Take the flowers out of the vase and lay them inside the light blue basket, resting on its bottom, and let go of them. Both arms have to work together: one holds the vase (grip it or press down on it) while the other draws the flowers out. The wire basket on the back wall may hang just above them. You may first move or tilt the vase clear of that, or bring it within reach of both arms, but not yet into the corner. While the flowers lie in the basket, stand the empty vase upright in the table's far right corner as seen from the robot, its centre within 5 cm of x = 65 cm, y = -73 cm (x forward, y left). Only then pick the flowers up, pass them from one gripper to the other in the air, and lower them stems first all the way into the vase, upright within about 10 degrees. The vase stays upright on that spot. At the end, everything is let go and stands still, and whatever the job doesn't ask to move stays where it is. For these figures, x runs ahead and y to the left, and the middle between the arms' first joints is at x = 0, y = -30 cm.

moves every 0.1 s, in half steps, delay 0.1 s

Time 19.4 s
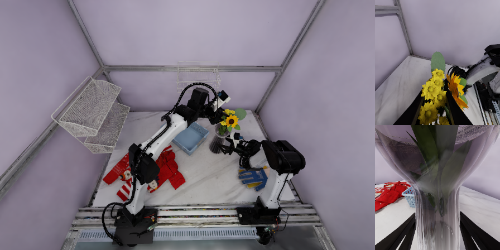C550 R554668363415501552552501585073 L553613363593533515520488403029

L416334446513504471490
L413340444518504478490
L416360448519502486490
L425404463539502508490
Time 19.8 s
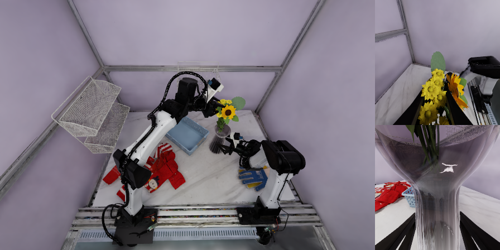C550 R554668363415501552552501585073 L542592359596521517519491402029

L428440476558500527490
L429498484564500546490
L432558498561500562490
L438630515545500578490
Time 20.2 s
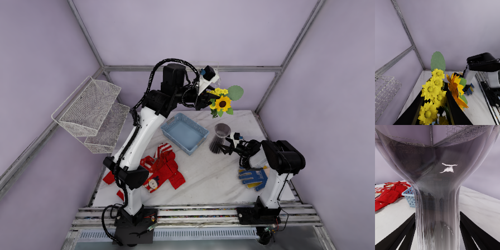C550 R554668363415501552552501585073 L533578354595521523518522404029

L438658519537500586490
L440666521530502589490
L440666521526502591490
L442668521520504592490
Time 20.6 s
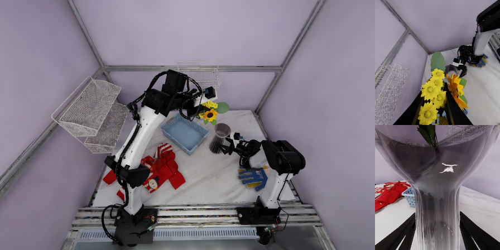C550 R554668363415501552552501585073 L526597357582549530506545411029

L444672521516504594490
L446670517512506593490
L446668515508508593490
L447658513506506589490
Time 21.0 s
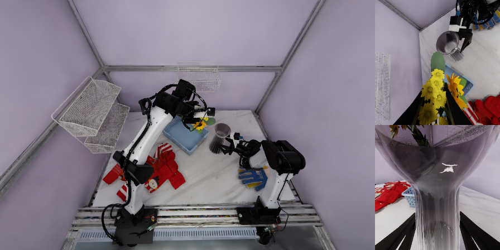C550 R554668363415501552552501585073 L520620362555576535485550415029

L447650513504506587490
L451630506501506574490
L458612502500506564490
L464584495498504548490
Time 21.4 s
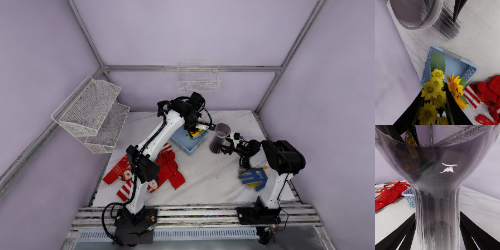C550 R554668363415501552552501585073 L516642364525590535464542417029

L475560492495504534490
L481536490496502522490
L483522488497502516490
L483516486495502512490
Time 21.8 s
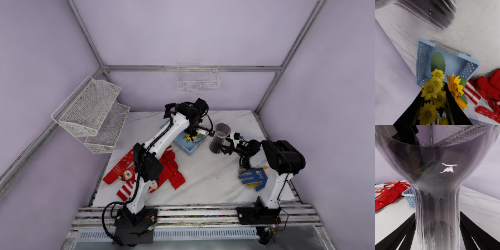C550 R554668363415501552552501585073 L515650365513593534458537417029

L485514485495502510490
L485514485495502510490
L485514485495502510490
L489506487497502508490
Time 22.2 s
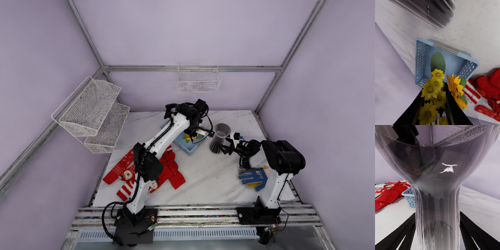C550 R554668363415501552552501585073 L514652365511593534457535417029

L491498489
L493494491
L493494491
L494492495
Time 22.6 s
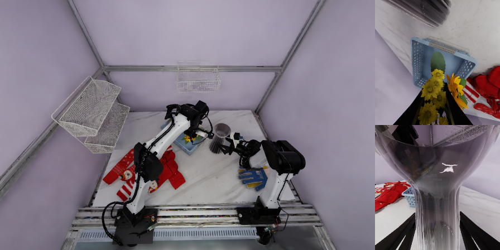C550 R554668363415501552552501585073 L513653364509594533455533417029

L496490496
L498488498
L498488498
L500490500
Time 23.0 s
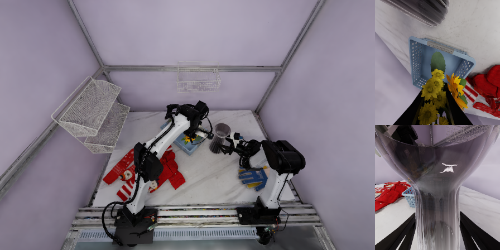C550 R554668363415501552552501585073 L513654363508594532455532417029

L500492500
hold
hold
hold
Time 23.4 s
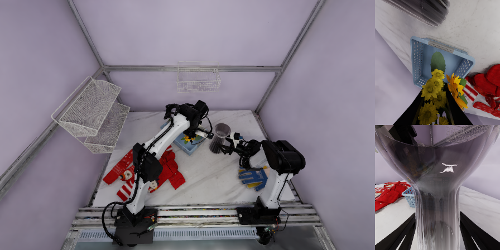C550 R554668363415501552552501585073 L513652363509594533455533417029

hold
L502524500495502506490
L502546500491504511490
L502576498486506519490
L504604498480508526490
L502630500475508530490
L498638500475508532490
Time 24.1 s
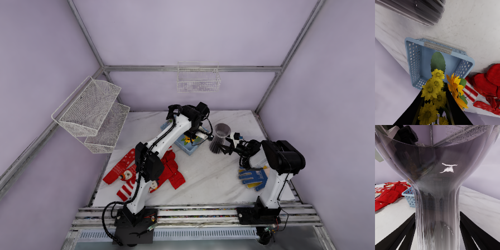C550 R554668363415501552552501585073 L513658363504596529451527417029

L496626502477506530490
L494616501479506528490
L498598500477504512490
L499580494472504500490
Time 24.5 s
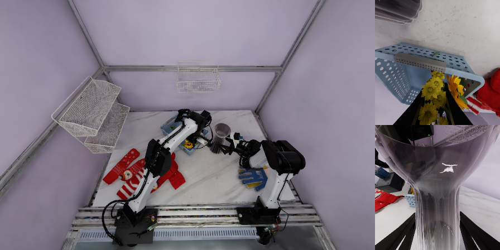C550 R554668363415501552552501585073 L513675363493598519446513417029

L501560492467500483490
L505552490462498473490
L505556490459494466490
L511560487455494460490
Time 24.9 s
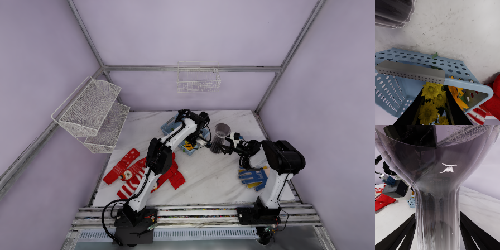C550 R554668363415501552552501585073 L513679363498599511446508416029

L516562481459496464490
L516564477460498470490
L516558475468498479490
L514552479473500486490
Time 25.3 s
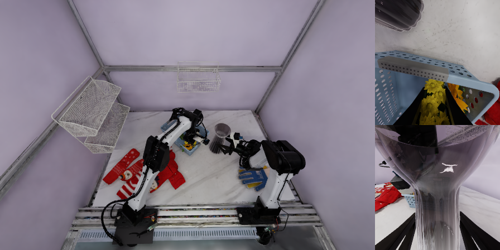C550 R554668363415501552552501585073 L513681364513599501449508414029

L512550479477500490490
L510546479479500492490
L508546481478500494490
L508544483478500494490
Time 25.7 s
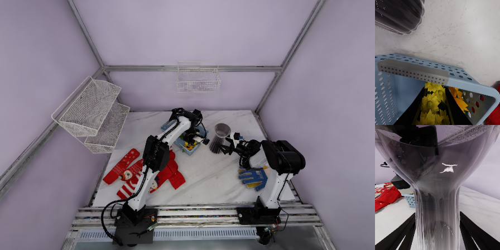C550 R554668363415501552552501585073 L514682363516599499449507414029

L505538484480498494490
L503526488486498497490
L501504494492498497490
L498494496
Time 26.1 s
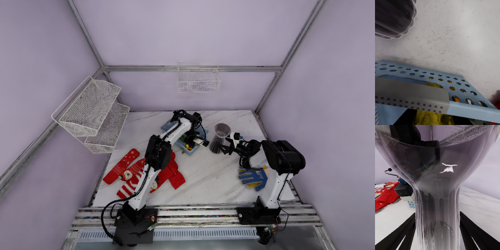C550 R554668363415501552552501585073 L515688362518598491449501414029

L498494498
L496496498
L498496498
L498496500
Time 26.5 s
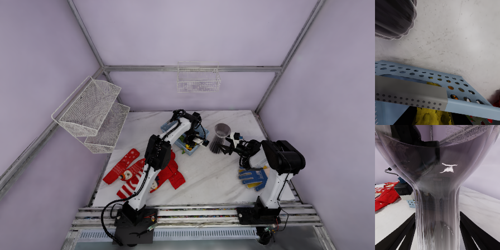C550 R554668363415501552552501585073 L515687361519598490449501414029

L498496500
hold
L500498504
L500498504
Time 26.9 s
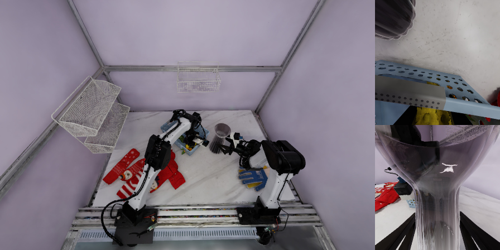C550 R554668363415501552552501585073 L514687361518598489449500414029

L500498504
L500498504
L500498504
L499498506504500500514
L500498504504500500511
L500498504504500500510
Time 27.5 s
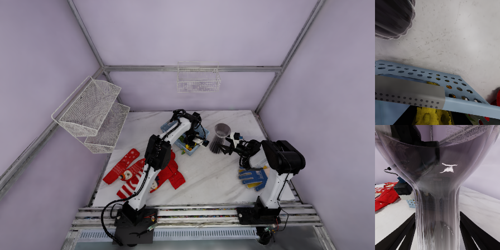C550 R554668363415501552552501585073 L514687361518598489449499414034

L500498504
L500498504
hold
R500478504508500501490 L507482509506500497509
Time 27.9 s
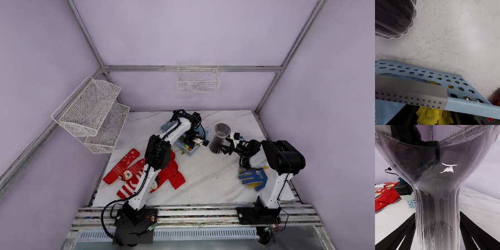C550 R554668363415501552552501585073 L514687361518598490449500414040

R499454506516500499490 L515466515508500495509
R511432515520506500490 L526454528515500487512
R522410524524512502490 L535446539520500484507
R552382551530524503490 L540462544520500482500
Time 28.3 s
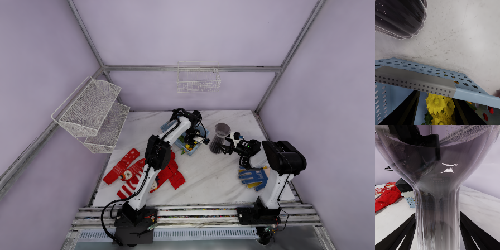C550 R554668363415502552552503585073 L516684364521598495450506414053

R578358577534536505490 L548470548522500478500
R609354608536550505490 L532468547524504482500
R625358626536558503490 L518460544523508486500
R633378628532560503490 L484434549535514491511
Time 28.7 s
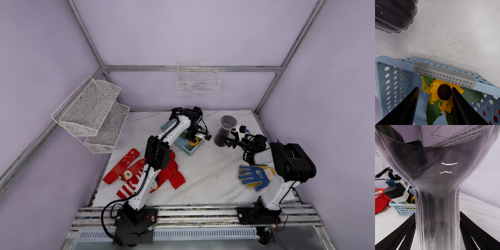C550 R564658373424499565565500576073 L520679370527596504451518415054

R635392626528560502490 L457408558547518494511
R637404629526560502490 L436394567554518497511
R639418631524562502490 L427386574558516497506
R643430629522562502490 L444406565551516496506
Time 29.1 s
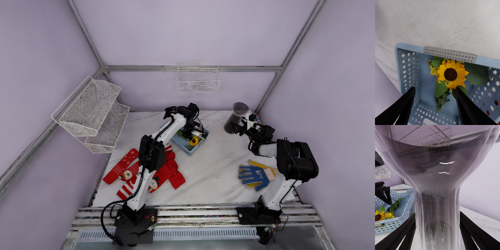C550 R583650392445497583583499555073 L513671375529594518446531422069

R647432627524564500490 L459434551540514500500
R648432623528564498490 L483462535528512500500
R646430619531564495490 L494478522518508500500
R628436600533558495490 L501480516512506499500
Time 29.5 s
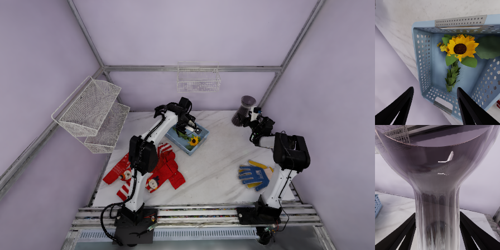C550 R602655412470501596596502529073 L507663381530590531442543431073

R611440582533554493490 L501476514512504497500
R582440553535540491490 L499476512510502497500
R559434535535530489490 L499476512510502497500
R538426519535518487490 L499478510508502497500
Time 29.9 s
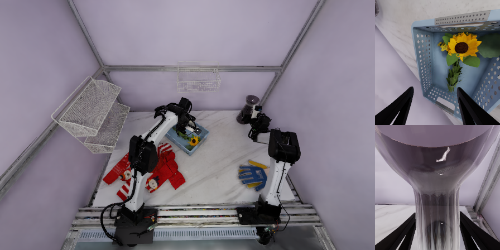C550 R616666423493506600600503507073 L507663382531589532441545433073

R527418516537510487490 L497482506506500499500
R519432512531508489490 L498490504
R517450512525506492490
R517464510517506493490
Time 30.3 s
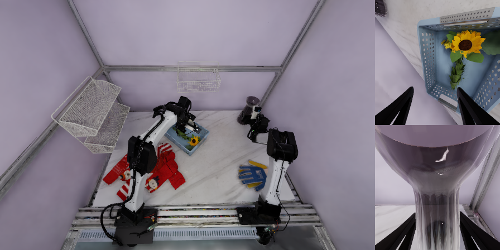C550 R618668424497504600600502503073 L507660383532588535441548435073

R515482509510506495490
R515492507506506497490
R515504507502506496490
R515504507502506496490
R515502507504506496490
R515502507502506496490
R515502507502506496490
R515502507502506496490
R515502507502506496490
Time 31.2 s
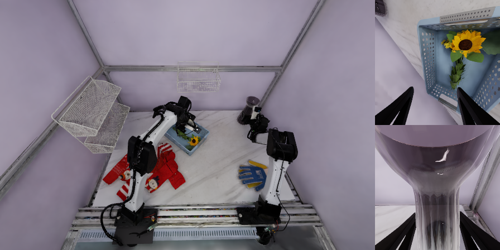C550 R618668425497504600600502503073 L507660383532588535441548435073

R514502505
R512502503
R508502501
R508502501
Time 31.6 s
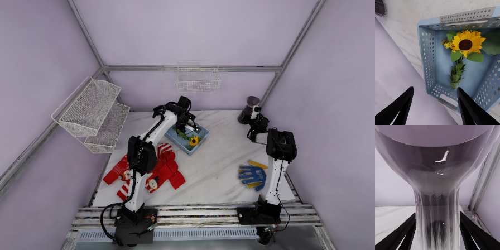C550 R619668425499503600600501501073 L507660383532588535441548435073

R506502501
R504500500
R504502498
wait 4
R502500498500500500519
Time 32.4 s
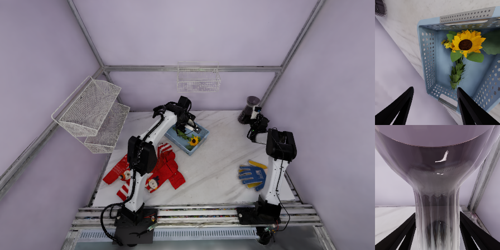C550 R619668426499502600600501501073 L507660383532588535441548435073

R502500498500500500519
R502502498500500500518
R494502499
R486500501500496504500
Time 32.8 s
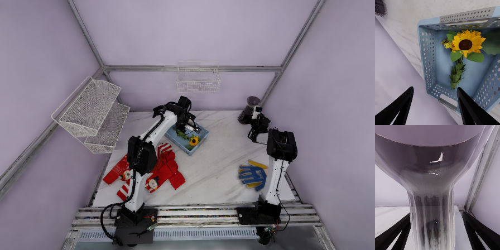C550 R621668425501502600600499499091 L507660383532588535441548435073

R486502501500494504500
R487500489500496504500 L483518509496500504500
R488498477 L468536517491498507500
R490494455 L441564533483496513500
R491480441 L422596545476496518500
R492448431508496501500 L416622543472498524496
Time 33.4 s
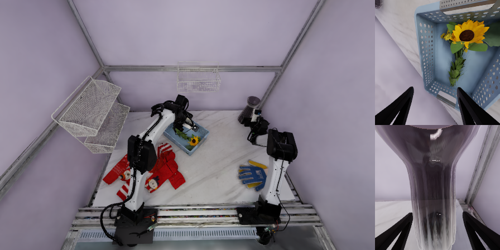C550 R620675421501508600600500499091 L501662387529589535442545432073

R498418428516496499500 L417630533470500523500
R502406430520498498500 L444618515474502520495
R500416432520498498500 L467602507478504516500
R495432441516496497500 L492588499485506511495
